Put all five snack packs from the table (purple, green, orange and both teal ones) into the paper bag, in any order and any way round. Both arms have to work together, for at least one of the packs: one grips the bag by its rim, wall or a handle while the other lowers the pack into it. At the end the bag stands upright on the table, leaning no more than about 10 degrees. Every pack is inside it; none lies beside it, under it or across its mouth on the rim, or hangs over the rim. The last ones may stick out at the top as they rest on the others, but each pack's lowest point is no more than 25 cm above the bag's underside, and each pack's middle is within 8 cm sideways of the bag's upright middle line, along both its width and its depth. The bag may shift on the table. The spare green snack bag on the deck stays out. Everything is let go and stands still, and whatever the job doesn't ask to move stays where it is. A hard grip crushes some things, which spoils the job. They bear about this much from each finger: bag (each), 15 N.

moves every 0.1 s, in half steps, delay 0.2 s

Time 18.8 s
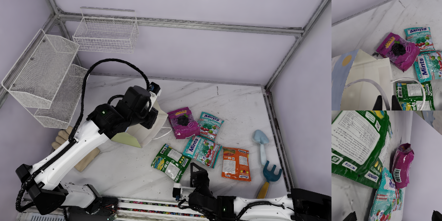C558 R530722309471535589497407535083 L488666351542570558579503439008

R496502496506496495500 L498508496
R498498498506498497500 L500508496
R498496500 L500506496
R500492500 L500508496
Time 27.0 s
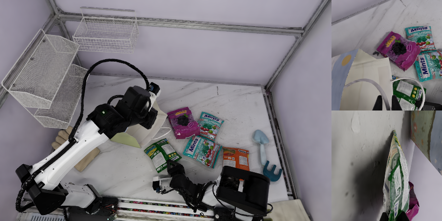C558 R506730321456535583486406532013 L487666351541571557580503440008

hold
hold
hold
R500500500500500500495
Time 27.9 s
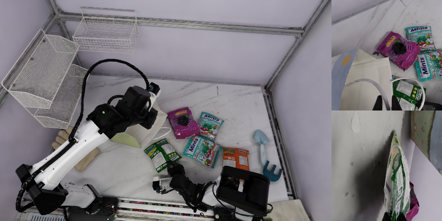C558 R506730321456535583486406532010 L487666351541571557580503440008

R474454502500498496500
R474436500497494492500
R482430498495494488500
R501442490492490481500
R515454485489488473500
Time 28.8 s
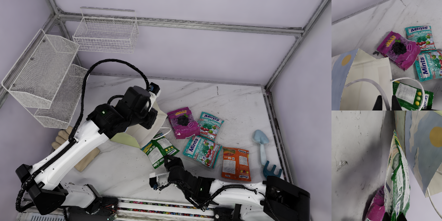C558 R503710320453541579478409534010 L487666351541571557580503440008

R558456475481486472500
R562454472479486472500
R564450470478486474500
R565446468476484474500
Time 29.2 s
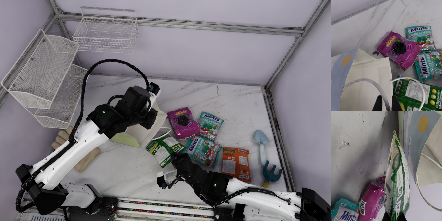C558 R511700318454550573468414539010 L487666351541571557580503440008

R567438468474484476500
R565432466472482476500
R555420467472478480500
R549416465472474482500
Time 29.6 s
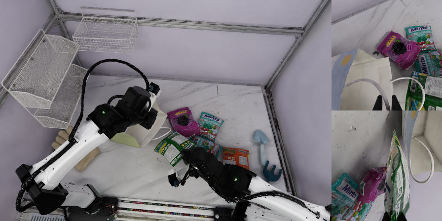C558 R521686316455560566459420545010 L487666351541571557580503440008

R532414473475470486500
R516418480475468488500
R496426496477464492500
R483428508482462498500
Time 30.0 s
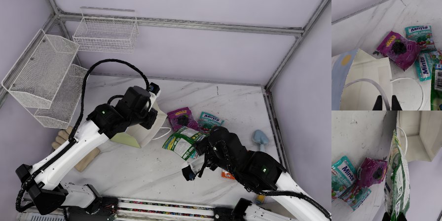C558 R529666315452566558454425547010 L487666351541571557580503440008

R473456511486464499500
R468482505488470501500
R470502501490474501500
R474502502492480501500
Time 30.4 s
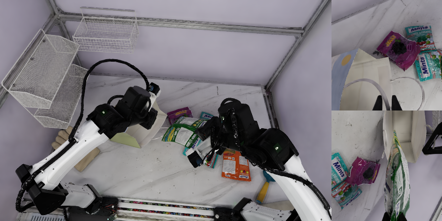C558 R528652320445569547448427545010 L487666351541571557580503440008

R477496508494486503500
R477492508496488504500
R479494508496490504500
R481496510496490504500
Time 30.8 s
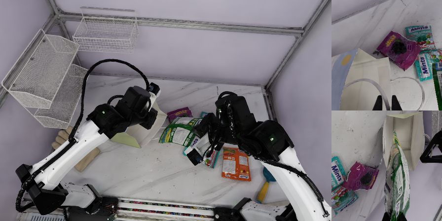C558 R526652321443570543445429543010 L487666351541571557580503440008

R479496512496490504500
R483498508496492502500
R484500503496492502500
R488502499496494502500
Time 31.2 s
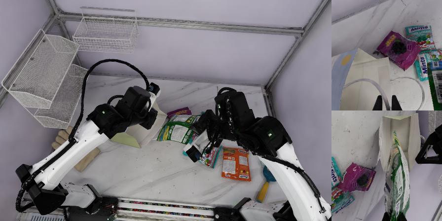C558 R525650323441569541445428542010 L487666351541571557580503440008

R490502497496494502500
R490502499496496502500
R490502499496496502500
R492502499
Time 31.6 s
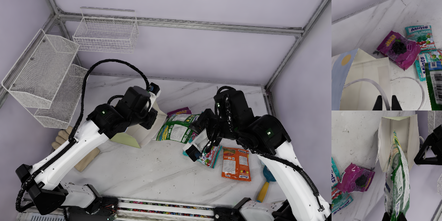C558 R524650324440569541444428541010 L487666351541571557580503440008

R494502501
hold
hold
hold
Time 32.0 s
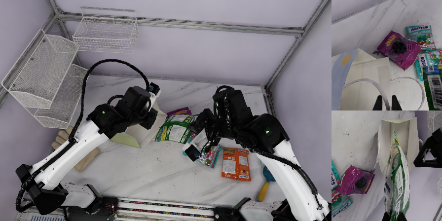C558 R523651323439569539444428541010 L487666351541571557580503440008

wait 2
R484520518
R467538533504502498500
R461544540
R452556549504504496500
R446554551506504497500
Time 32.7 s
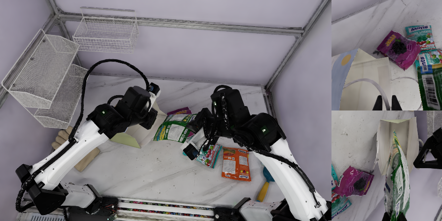C558 R521654326439570538444428541010 L487666351541571557580503440008

R450546545508506499500
R448550545506506499500
R446550543506506501500
R451544539506506501500
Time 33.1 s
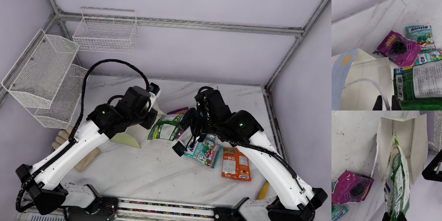C558 R514662332441571538442430541010 L487666351541571557580503440008

R449554539504506500500
R447558539504506500500
R459546532504506500500
R461554530502506498500
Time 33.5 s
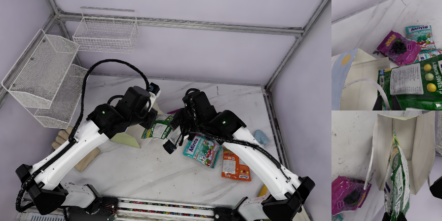C558 R507669336441571538442430541010 L487666351541571557580503440008

R462552528502506496500
R468542523
R470546521
R474542519502504496500
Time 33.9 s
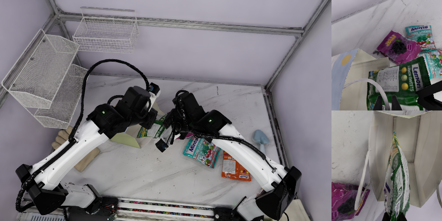C558 R501676340442572538441431541010 L487666351541571557580503440008

R475540516
R479534512
R483530510
R485526507502504498500
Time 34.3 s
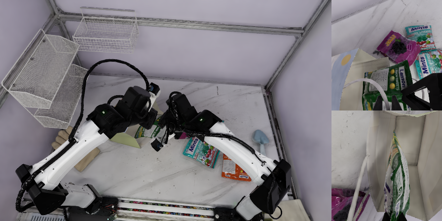C558 R498682342443573537440432542010 L487666351541571557580503440008

R485528507
R485532507500504496500
R485530507500504496500
R487528507500504496500
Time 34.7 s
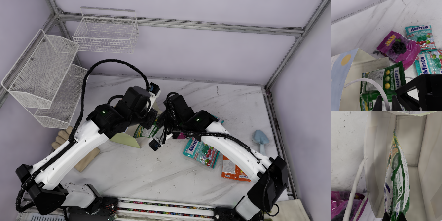C558 R496685344443573537439432541010 L487666351541571557580503440008

R488522505
R490514505502504498517
R492508503504504500517
R494508501502504498511
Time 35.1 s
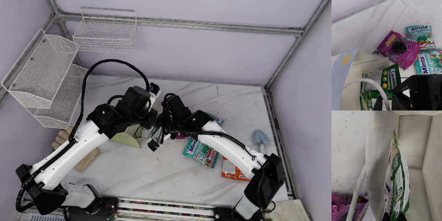C558 R495687345444574537439433542016 L487666351541571557580503440008

R496512498
R500516496499504494500
R502516496500504496500 L506496501
R504514500 L510492501
